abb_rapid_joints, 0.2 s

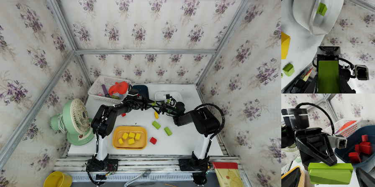R joints 14 114 42 72 -50 30, 385 -60 152, 42 91 2, 80 -35 -49, 89. L joints -27 116 72 15 54 -92, 393 -41 149, 12 -95 -30, 46 -21 86, 31. Camera -123 64 889, 64 -1 -77, -1 -100 1
T_ROB_R: MoveAbsJ [14.0,113.8,41.5,71.7,-49.8,29.6], vmax, fine, tool0;
T_ROB_R: g_MoveTo 88.7;
T_ROB_L: MoveAbsJ [-27.4,115.8,72.3,15.0,53.5,-92.5], vmax, fine, tool0;
T_ROB_L: g_MoveTo 30.6;

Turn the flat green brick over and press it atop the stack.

T_ROB_R: MoveAbsJ [14.0,114.1,41.7,70.7,-49.7,29.7], vmax, fine, tool0;
T_ROB_R: g_MoveTo 89.0;
T_ROB_L: g_MoveTo 0.0;
